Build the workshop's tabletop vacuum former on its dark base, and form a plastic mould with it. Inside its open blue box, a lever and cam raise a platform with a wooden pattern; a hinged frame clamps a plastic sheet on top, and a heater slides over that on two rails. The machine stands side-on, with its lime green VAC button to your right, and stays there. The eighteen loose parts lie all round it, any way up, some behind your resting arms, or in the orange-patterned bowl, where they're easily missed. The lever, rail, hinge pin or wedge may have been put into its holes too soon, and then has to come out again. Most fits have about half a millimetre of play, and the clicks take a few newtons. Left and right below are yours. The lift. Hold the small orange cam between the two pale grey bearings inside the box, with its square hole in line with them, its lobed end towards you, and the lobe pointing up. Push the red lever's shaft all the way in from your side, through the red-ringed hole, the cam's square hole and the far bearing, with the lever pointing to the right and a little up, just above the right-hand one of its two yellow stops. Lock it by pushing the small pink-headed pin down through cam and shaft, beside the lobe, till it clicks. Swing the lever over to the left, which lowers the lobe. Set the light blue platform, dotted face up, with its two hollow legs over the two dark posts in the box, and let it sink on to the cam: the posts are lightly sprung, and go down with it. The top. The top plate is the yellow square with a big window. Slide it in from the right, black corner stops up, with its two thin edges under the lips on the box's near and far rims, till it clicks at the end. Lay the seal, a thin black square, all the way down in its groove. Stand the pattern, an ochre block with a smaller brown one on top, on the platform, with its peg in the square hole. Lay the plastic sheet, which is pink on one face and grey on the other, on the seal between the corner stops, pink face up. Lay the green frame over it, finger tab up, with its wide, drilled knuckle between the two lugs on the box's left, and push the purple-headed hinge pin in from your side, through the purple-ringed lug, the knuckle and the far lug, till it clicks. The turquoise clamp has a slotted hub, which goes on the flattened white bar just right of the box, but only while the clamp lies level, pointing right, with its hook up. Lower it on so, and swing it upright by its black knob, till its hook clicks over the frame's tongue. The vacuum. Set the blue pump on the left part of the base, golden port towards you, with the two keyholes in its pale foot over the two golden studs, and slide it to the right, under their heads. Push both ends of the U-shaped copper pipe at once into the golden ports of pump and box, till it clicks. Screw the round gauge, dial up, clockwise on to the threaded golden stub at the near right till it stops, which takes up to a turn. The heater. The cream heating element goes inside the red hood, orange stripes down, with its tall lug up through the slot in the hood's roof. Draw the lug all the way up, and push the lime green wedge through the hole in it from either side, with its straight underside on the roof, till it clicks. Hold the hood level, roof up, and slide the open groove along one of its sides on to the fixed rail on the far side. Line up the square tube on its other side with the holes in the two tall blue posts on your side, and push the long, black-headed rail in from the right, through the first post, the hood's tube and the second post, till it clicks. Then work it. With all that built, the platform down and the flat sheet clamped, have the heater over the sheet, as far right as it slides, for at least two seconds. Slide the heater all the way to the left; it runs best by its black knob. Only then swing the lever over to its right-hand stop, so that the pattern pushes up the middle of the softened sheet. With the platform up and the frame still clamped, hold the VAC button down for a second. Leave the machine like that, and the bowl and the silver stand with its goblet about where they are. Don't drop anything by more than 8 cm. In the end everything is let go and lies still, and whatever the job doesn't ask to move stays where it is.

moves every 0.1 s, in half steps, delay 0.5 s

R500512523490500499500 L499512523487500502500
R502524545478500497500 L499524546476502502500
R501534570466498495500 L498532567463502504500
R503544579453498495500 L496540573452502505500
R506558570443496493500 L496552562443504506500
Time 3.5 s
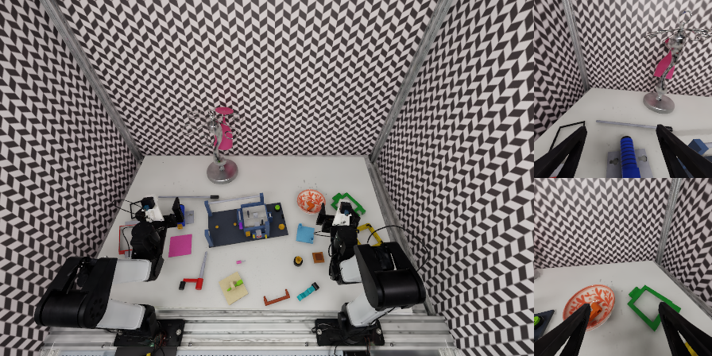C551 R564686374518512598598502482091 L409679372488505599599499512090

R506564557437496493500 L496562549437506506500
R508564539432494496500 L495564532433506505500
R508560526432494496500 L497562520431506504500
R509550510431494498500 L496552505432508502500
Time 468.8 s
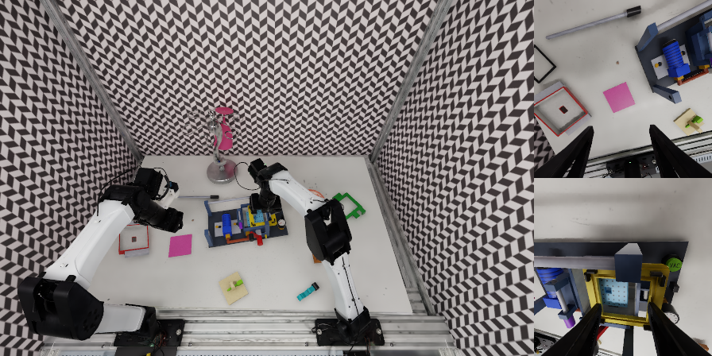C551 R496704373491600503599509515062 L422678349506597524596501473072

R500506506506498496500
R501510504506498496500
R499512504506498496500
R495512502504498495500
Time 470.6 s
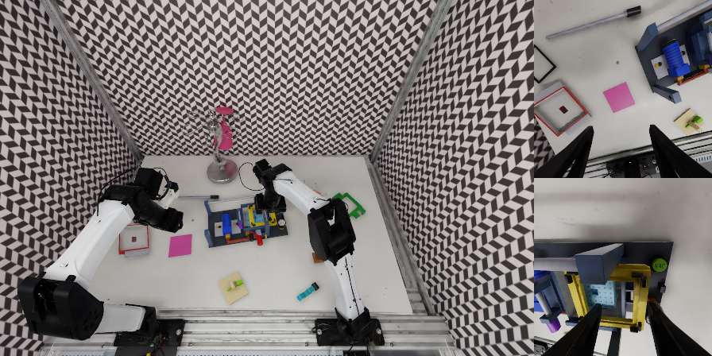C551 R500705373494600504599506515062 L422678349506597524596501473072

hold
hold
hold
hold
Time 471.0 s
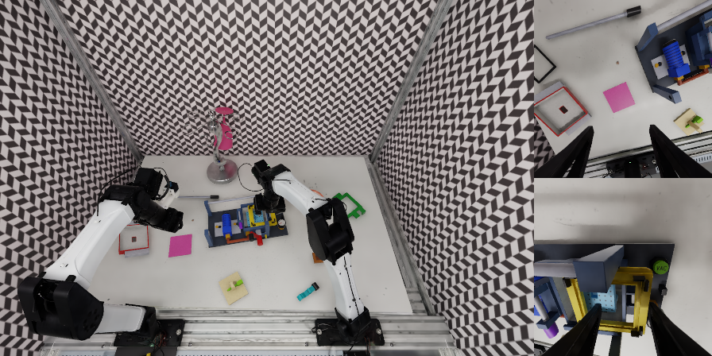C551 R500707374495600505599504515062 L422678349506597524596501473072

R496500499
R491500497
R486502497
R484502497
R483502494
R482500492
R482500492
R479500493
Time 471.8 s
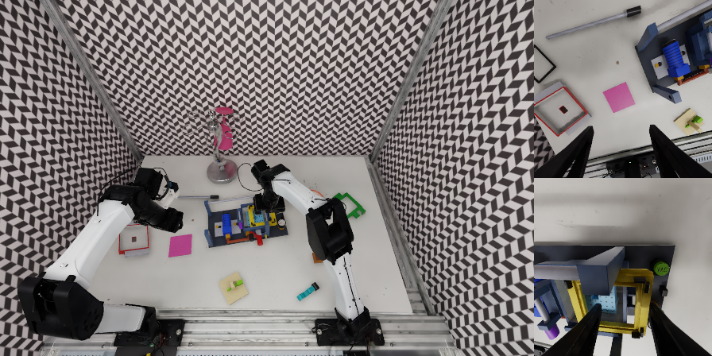C551 R499707374495600505599504515062 L422678349506597524596501473072

R482500492
R482500492
R482500492
R482500492
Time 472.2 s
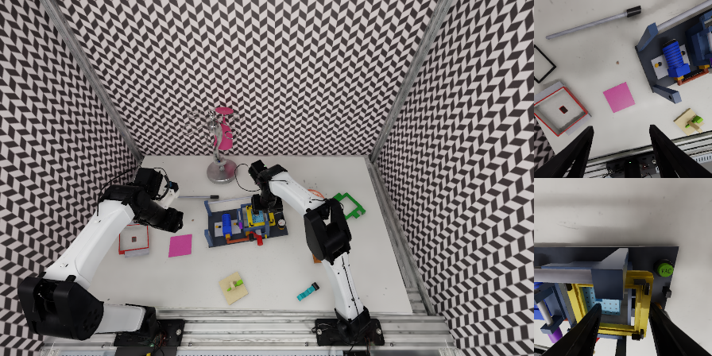C551 R497707374496600506599503515062 L422678349506597524596501473072

R480500489
R482502490
R481502487495500502500
R479500487494498504500
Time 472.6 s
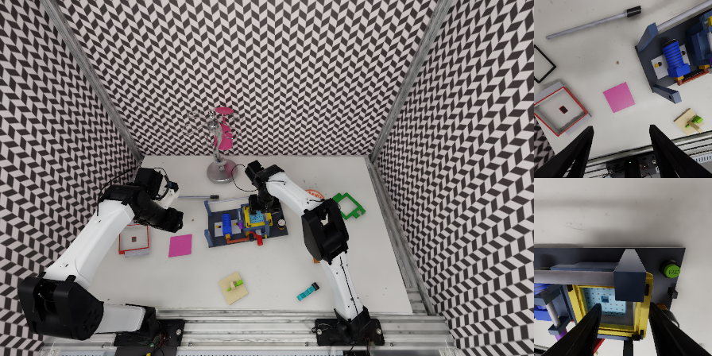C551 R495707374496600507599503515062 L422678349506597524596501473072

R477500486494498506500
R471500486496498507500
R469500485495498509500
R469500485497496509500
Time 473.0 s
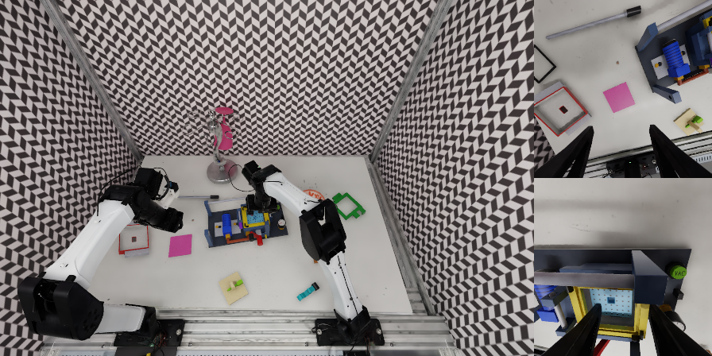C551 R493707374496600507599503515062 L422678349506597524596501473072

R469500485497496509500
R469500485497496509500
R469500485497496509500
R469500485497496509500
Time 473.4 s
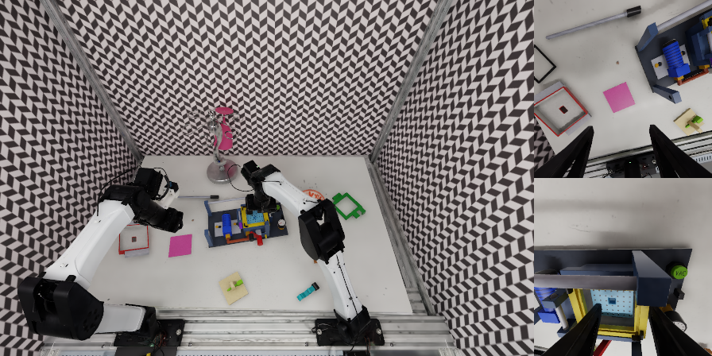C551 R492707375496600507599503514062 L422678349506597524596501473072

R471500486497496509500
R471498486497496509500
R471500486497496509500
R473500487497496509500
R473498487497496509500
R473498487497496509500
R473500487497496509500
R473500487497496509500
R473500487497496509500
R473500487497496509500
R473500487497496509500
R473500487497494509500
R492500491496496507500
R509502492496496505500
R515502493497496503500
R526476492497498503500
R538450494
R536450493
R536450493
R535452495
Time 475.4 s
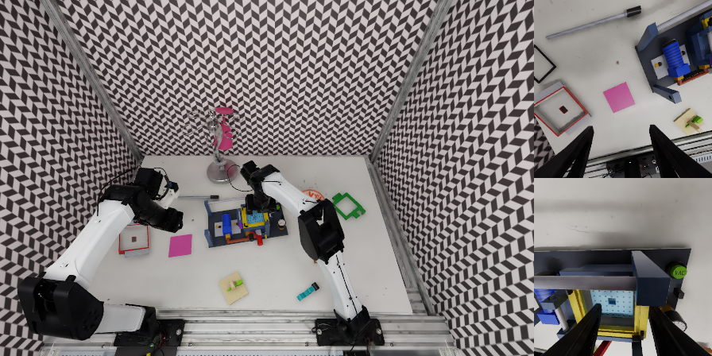C551 R493707375497600507599502514062 L422678349506597524596501473072

R535452497
R535452497
R535452497
R534456501
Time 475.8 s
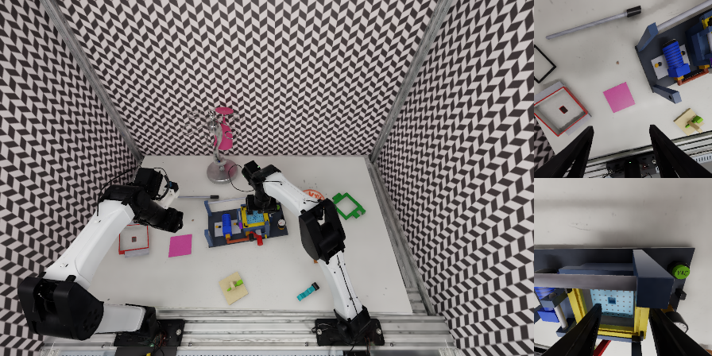C551 R493707374495600506599504514062 L422678349506597524596501473072

R529472508504502495500
R528496512503502492500
R526516511499502489500
R519522506499502489500
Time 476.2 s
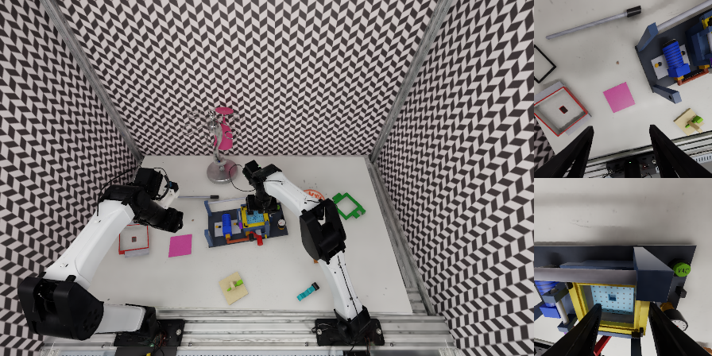C551 R493705373493600504599506515062 L422678349506597524596501473072

R509520503501500492500
R503518503
R501518503
R500518500
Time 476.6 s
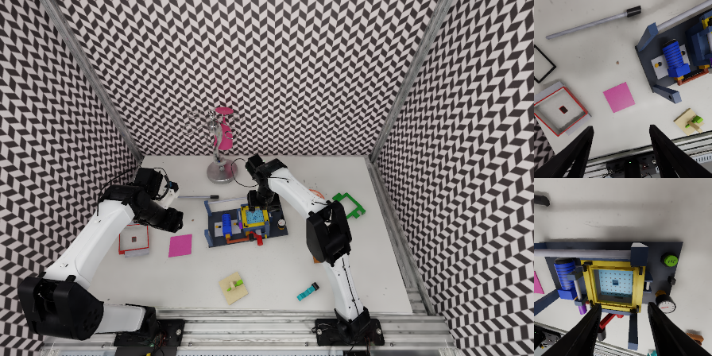C551 R494698372491599505598509516062 L422678349506597524596501473072

R500518500
R498516499
R497512501
R497506501
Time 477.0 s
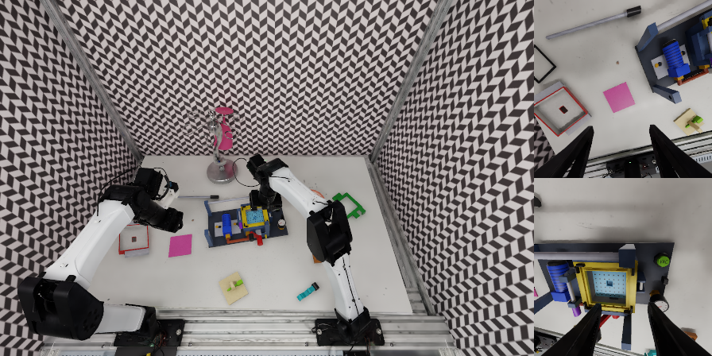C551 R496698373494600506599506515062 L422678349506597524596501473072

hold
hold
hold
hold
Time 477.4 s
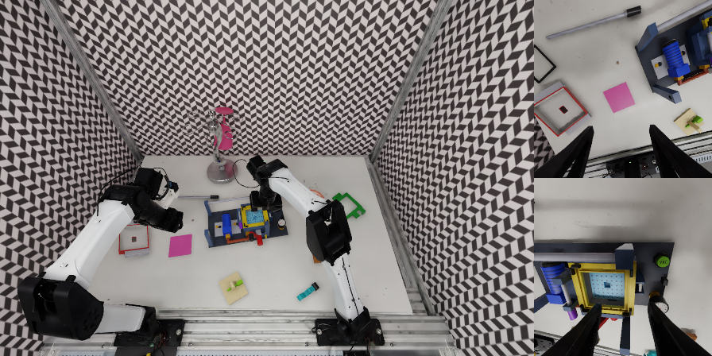C551 R497700373495600505599504515062 L422678349506597524596501473072

R490482486503500486481 L477500505502490501500
R481468475507498473481 L454500510503480499500
R474462466512498464474 L428500513503468499500
R476462458514498458484 L417500514503462499500
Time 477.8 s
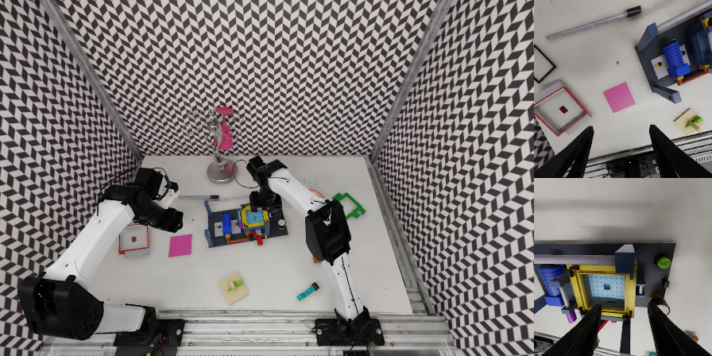C551 R496701373495600505599504515062 L422678349506597524596501473072

R497476465510502465491 L439500511502472501500
R507486473513504462500 L438500508500472500500
R509492474515504461500 L432500508500468500500
R508490482515504467500 L440498509500472500500
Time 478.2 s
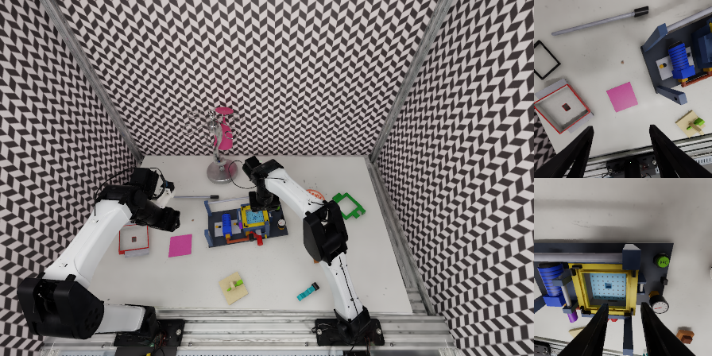C551 R494699372501600508598498517040 L417678350505597524598501479072

R496490475522500467500 L433496505502468501500
R491490476527498465500 L429494503502466501500
R499490485522500472500 L444496502502474501500
R495492484525498470500 L446496503502476501500
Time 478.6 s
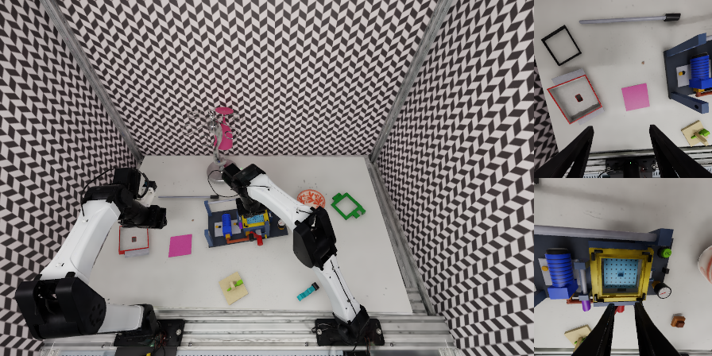C551 R490696367516598515596481521028 L406678350501597524600501495072

R493488485532498469500 L453496501502478501500
R488482481539494467500 L465496503502484501500
R477480473541492466500 L477496507502488501500
R476480473543490468500 L490496509
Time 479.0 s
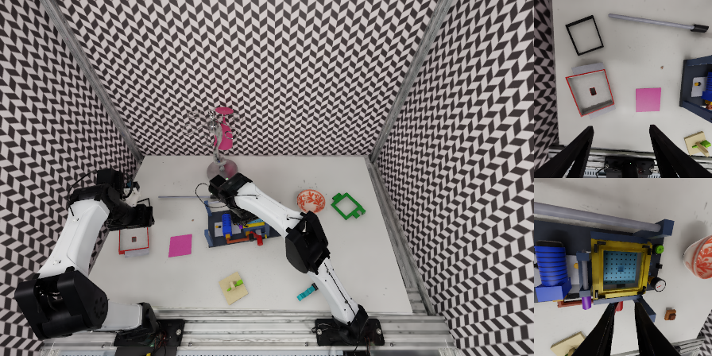C551 R487696363529592524591465521028 L395679350497597524599500513072

R479482476545490469500 L494496511
R476484479548488472500 L495496509
R474486478549486474500 L495496509
R486490487538490481500 L496496507
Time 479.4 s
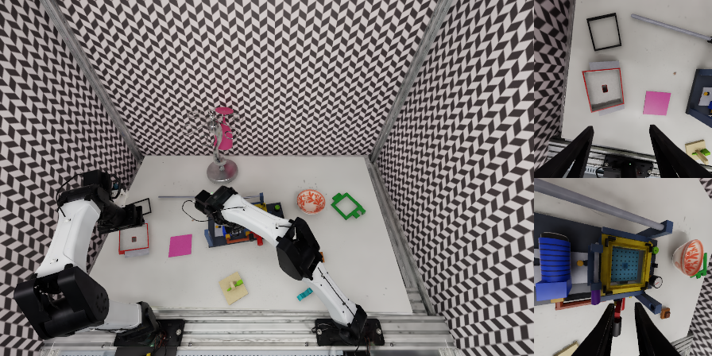C551 R483696359539584538585451520028 L389679348494597523597500522072

R484494490537490485500 L496498505
R485494495535492491500 L497500503
R481496494535492491500
R481498494528492493500
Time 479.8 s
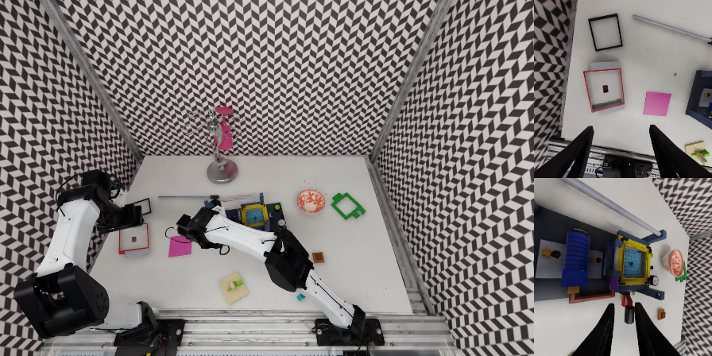C551 R477695354544570556576438517028 L388678349494597523597500523072

R489500501523494495500
R502498513516498497500
R507496522515500499500
R505494523513500498500
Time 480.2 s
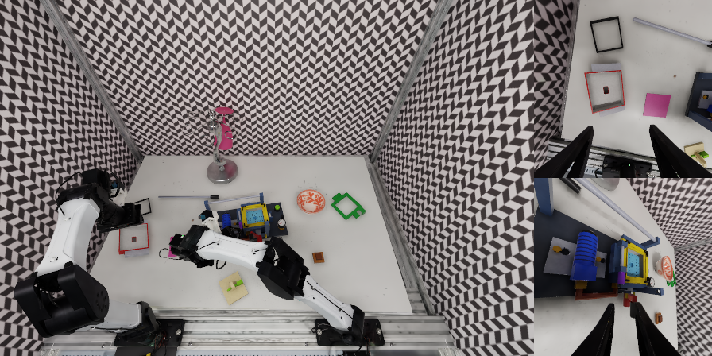C551 R474696351545558568571430513028 L388678349494597524597500524072

R507492523511498498500
R509490524511498498500
R509488518510498497500
R504478514509500499500
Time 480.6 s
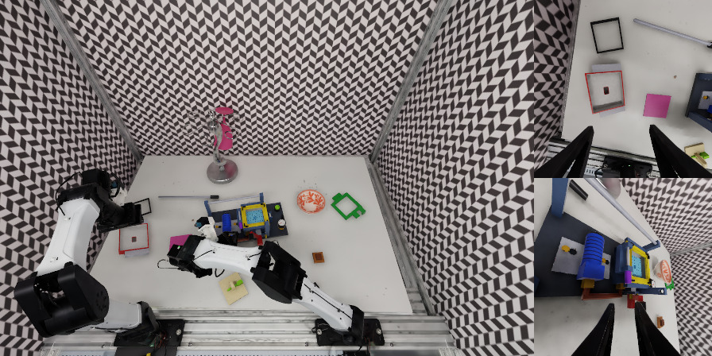C551 R472699349544552574568428510028 L388678350493597524597501524072

R501472511510500501500
R503472510508500501500
R501472509508500501500
R503472510508500501500
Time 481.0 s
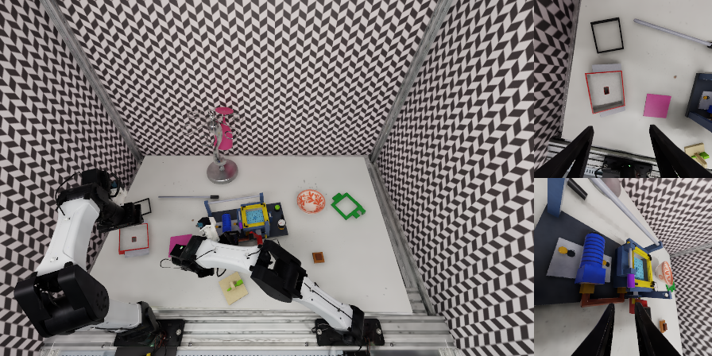C551 R472701351544550575568427510028 L388678350493597524597501524072

R504474508508500501500
R502476505506500502500
R501478503
R502482501
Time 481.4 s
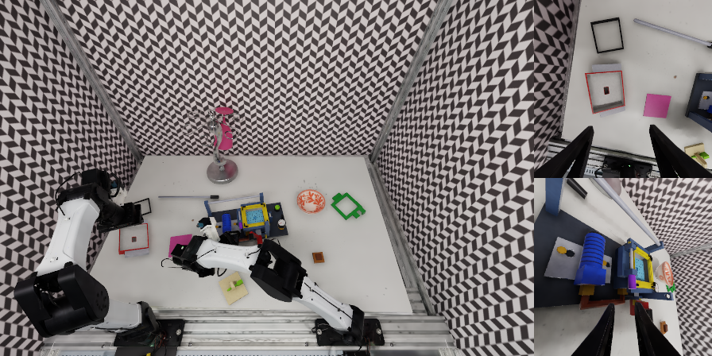C551 R472702352544550575567427509028 L388678350493597524597501524072

R502484501
R500488500
R500496500
hold
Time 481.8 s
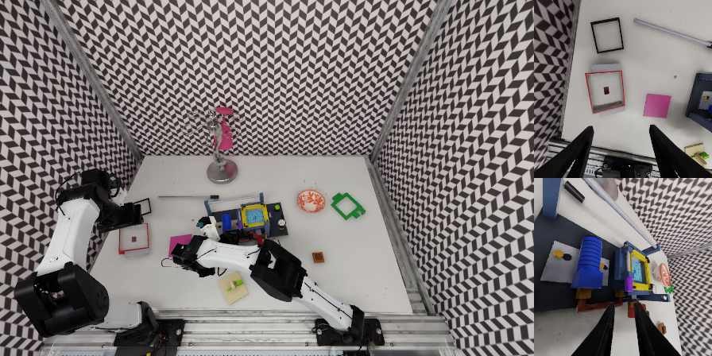C551 R473700353544547577567426507028 L388678350493597524597501524072

hold
hold
hold
hold
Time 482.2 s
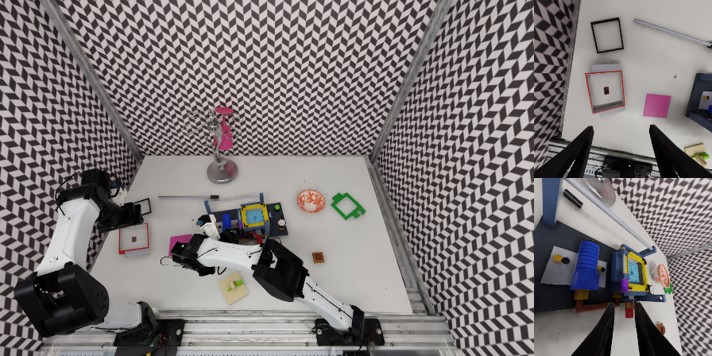C551 R473698353543547577568427507028 L388678350493597524597501524072

hold
R501504498
R501504498
R501504498
R503508503
R506510508
R506514513
R507516515
R507516515
R506516515
R504514514
R504510514
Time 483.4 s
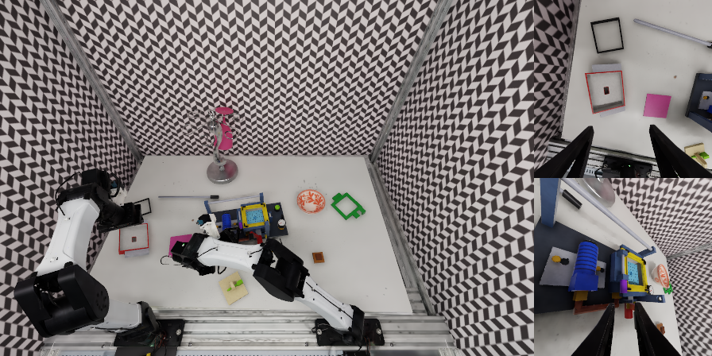C551 R473698354543547577568427506028 L388678350493597524597501524072

R504508514
R504506514
R504504514
R503502516
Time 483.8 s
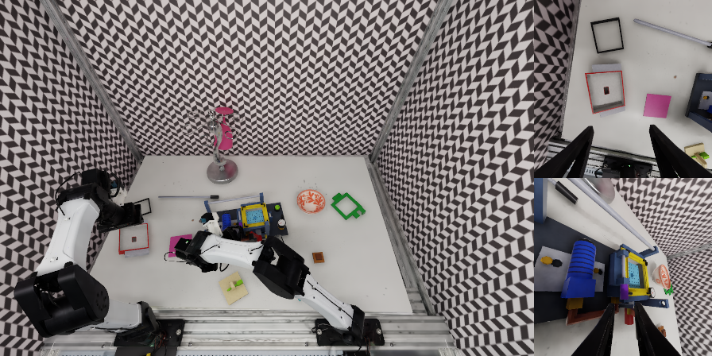C551 R475700356544547576567426507028 L388678350493597524597501524072

R504500514
R502500513
R500498506
R499496504
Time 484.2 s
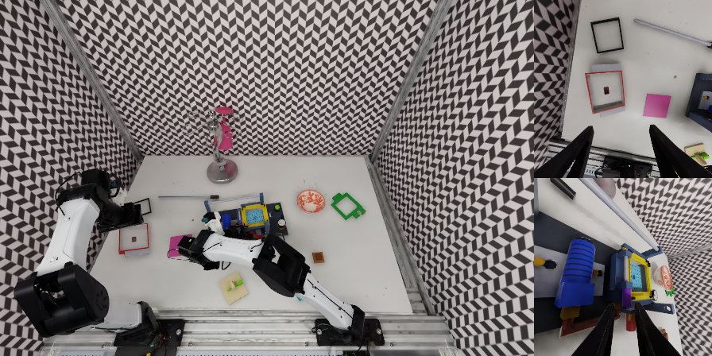C551 R476703358545547576567426507028 L388678350493597524597501524072

R499496502
R500496500
R500494500
R500494500
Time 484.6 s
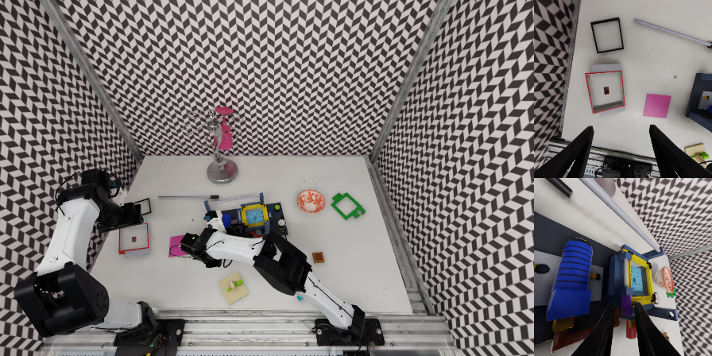C551 R477704360545547576567426507028 L388678350493597524597501524072

R500494500
R497496501
hold
hold
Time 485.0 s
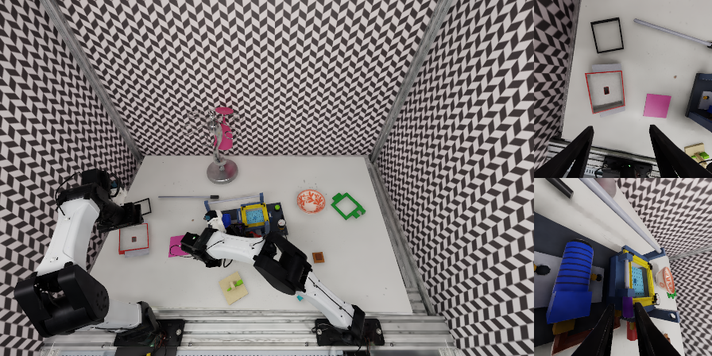C551 R476704361544547576567426507028 L388678350493597524597501524072

hold
hold
hold
hold
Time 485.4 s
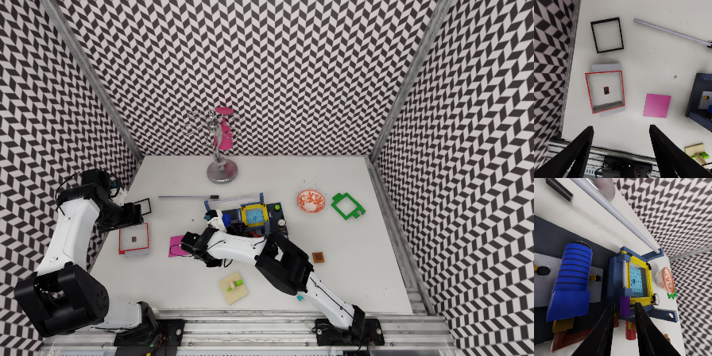C551 R476703361543548577568427507028 L388678350493597524597501524072

hold
hold
R500502500502500501493
R500502500502500501493
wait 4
R501500498500500500494
R500500500500500500494
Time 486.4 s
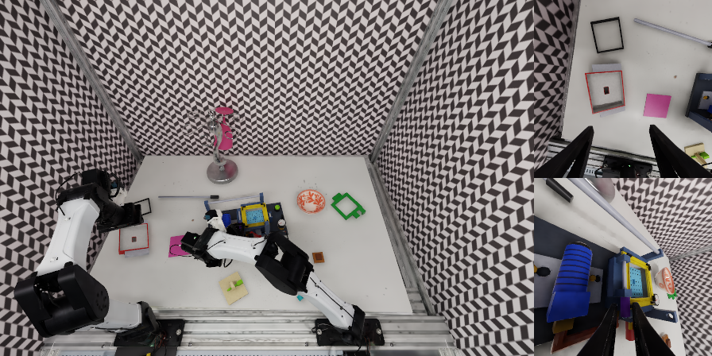C551 R476703361543547577568427507022 L388678350493597524597501524072

hold
hold
hold
hold
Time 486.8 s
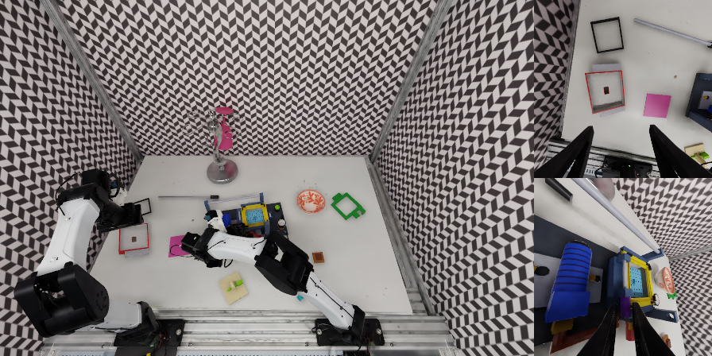C551 R477703361543547577567427507020 L388678349493597524597501524072

R500498500500500500494
R500500500500500500494
hold
hold
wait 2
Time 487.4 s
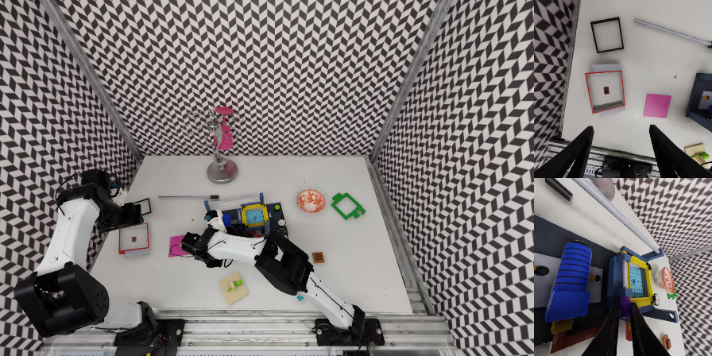C551 R477703361543547577567426507015 L388678349493597524597501524072

R498500499499500502494
R498500499499500502494
R498500499499500502495
hold
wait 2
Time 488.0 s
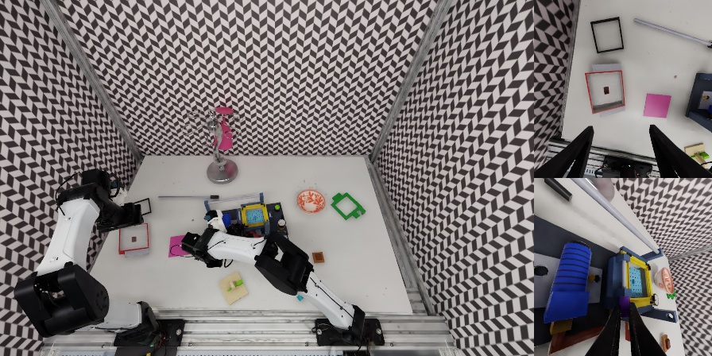C551 R477703361544546577567426507012 L388678349493597524597501524072

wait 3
R499500496
R499500489
R500500487
R502502488498500499490
R503502484
R504502482
R505502480
R505502479
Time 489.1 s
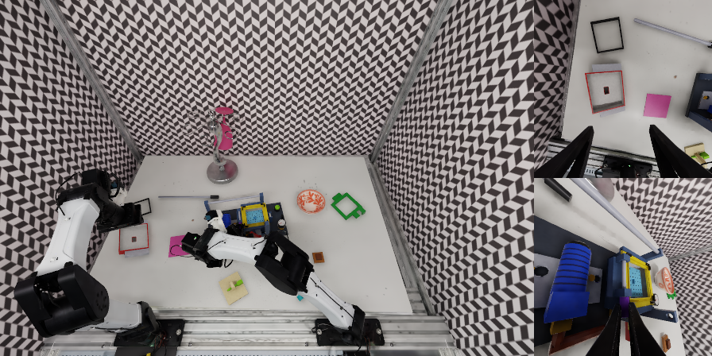C551 R477703361543547577567426506011 L388678349493597524597501524072

R507502475499500497490
R505502472
R507502473
R507502473
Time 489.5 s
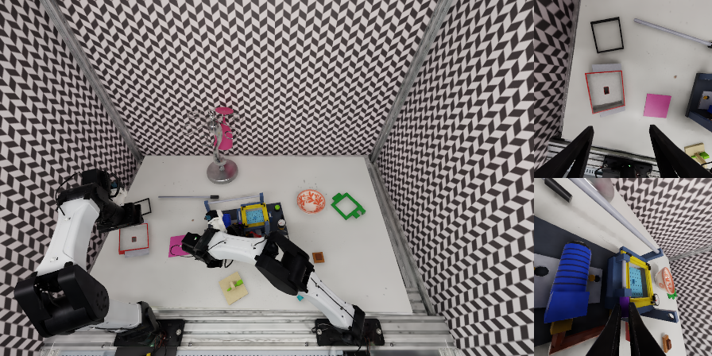C551 R477703361543547577568427506011 L388678349493597524597501524072

R507502473
R507502473
R507502473
R507502473
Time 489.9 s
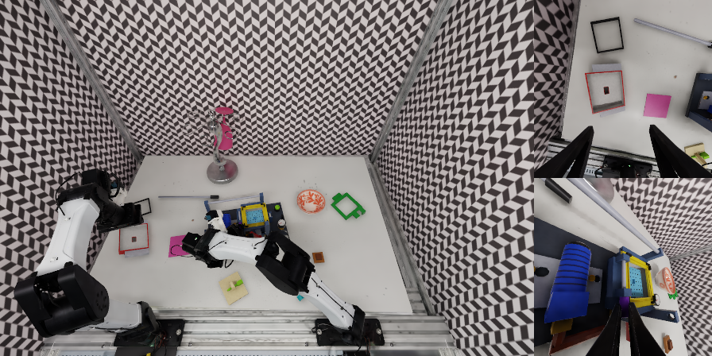C551 R477703361543547577569427506011 L388678349493597524597501524072

R507502473
R507502475
R507502475498500493490
R507502475498500493490
R507502475498500493490
R507502475498500493490
R507502475498500493490
R504506476496498494490
R501512479493498496490
R498516480491496495490
R498516476493496483490
R498518474493496470490
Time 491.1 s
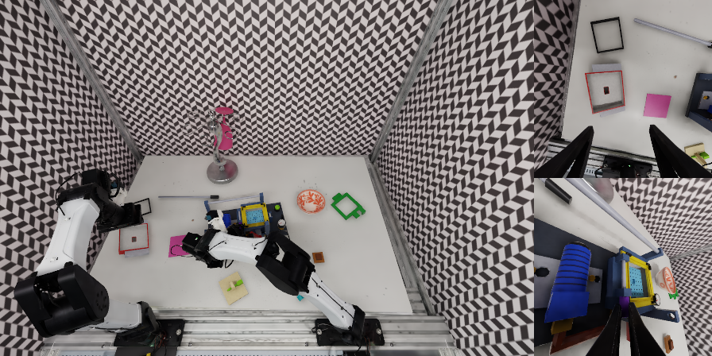C551 R477703361542547578569428506011 L388678349493597524597501524072

R498518474495496465490
R498518482498496461490
R497520484496496482490
R498520487492496499490
R496522486488496517490
R496522488486496529490
R494522494486496523490
R492522499487498513490
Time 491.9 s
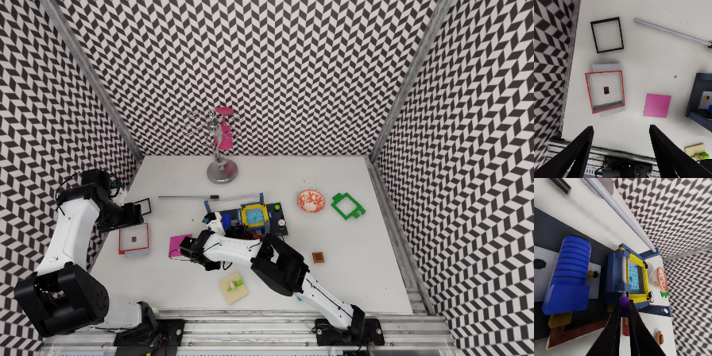C551 R477703359547542577561421506011 L388678349493597524597501524072

R492522504490498503490
R494522504491498501490
R494522504491498501490
R494522504491498501490
